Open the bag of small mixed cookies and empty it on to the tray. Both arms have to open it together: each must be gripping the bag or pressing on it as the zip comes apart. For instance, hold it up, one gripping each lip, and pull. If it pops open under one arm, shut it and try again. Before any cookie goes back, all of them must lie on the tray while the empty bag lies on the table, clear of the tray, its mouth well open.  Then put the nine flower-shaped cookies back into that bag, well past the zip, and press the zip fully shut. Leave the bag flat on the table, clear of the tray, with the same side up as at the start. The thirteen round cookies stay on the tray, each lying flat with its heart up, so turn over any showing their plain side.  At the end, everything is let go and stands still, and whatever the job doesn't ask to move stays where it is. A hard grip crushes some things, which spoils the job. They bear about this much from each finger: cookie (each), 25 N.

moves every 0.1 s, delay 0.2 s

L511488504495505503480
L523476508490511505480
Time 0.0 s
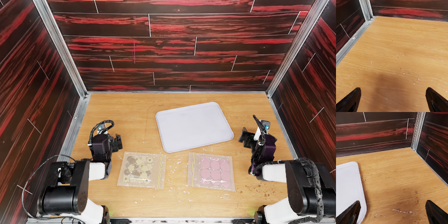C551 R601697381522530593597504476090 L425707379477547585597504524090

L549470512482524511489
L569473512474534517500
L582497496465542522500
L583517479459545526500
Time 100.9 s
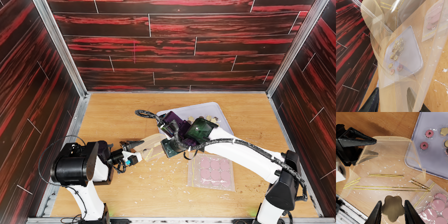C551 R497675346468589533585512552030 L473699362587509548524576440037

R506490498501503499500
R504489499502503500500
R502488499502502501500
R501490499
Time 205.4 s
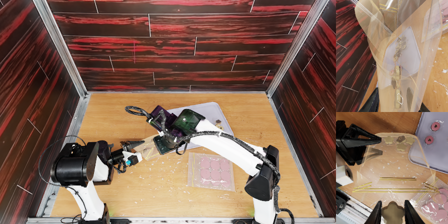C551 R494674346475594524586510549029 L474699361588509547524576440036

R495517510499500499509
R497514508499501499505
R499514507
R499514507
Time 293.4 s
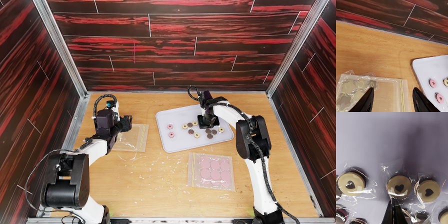C551 R549724403500598519600498510000 L449692397522549585595470493053

R499449499503501500540
R499444497505502501540
R499448490508505500532
R499447487511507501509
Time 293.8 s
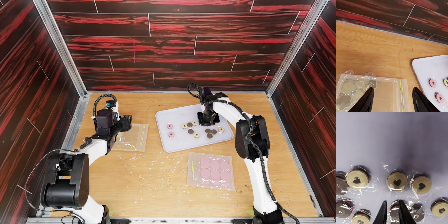C551 R549719404501598518600497509026 L449692397522549585595470493053

R499449484515508501500
R499453488518509502500
R500461489520510503500
R501465491521511504500
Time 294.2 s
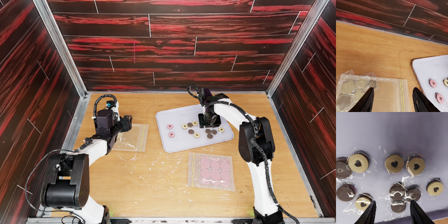C551 R550714397506598519600493504046 L449692397522549585595470493053

R502473491522511504500
R502476492523512505500
R501477494523511506500
R501475497523510506500
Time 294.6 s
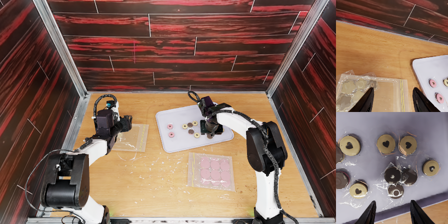C551 R552715388510596528599491494046 L449692397522549585595470493053

R499477504521508507500
R498482508519506507500
R497480512516504506500
R496476512513503505500
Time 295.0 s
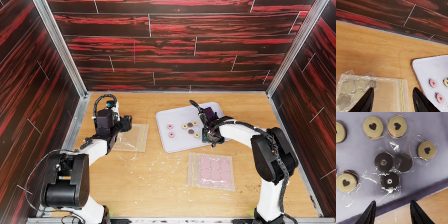C551 R554718382512592536599493485046 L449692397522549585595470493053

R494471513512502505500
R494470512511501504500
R495471510510500504500
R496472509509500504500
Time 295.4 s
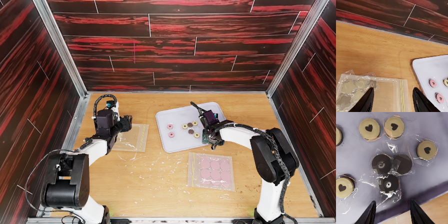C551 R554720383512591540598495482046 L449692397522549585595470493053

R497474507508500503500
R498480505506500502500
R499490502503500501500
hold
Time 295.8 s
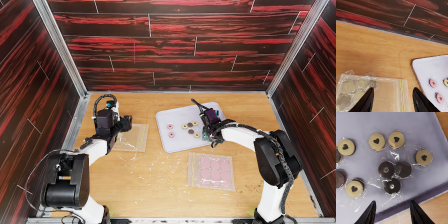C551 R553714385510588546598499482046 L449692397522549585595470493053

R500503498
R500503498
R500502499
hold
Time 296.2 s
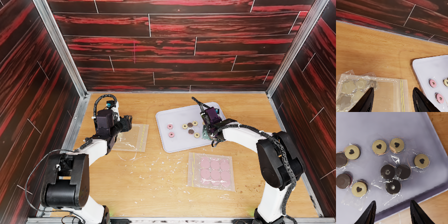C551 R553712385509587548598500482046 L449692397522549585595470493053

hold
R502507512
R505514523
R504520522
R503523518
R502522509
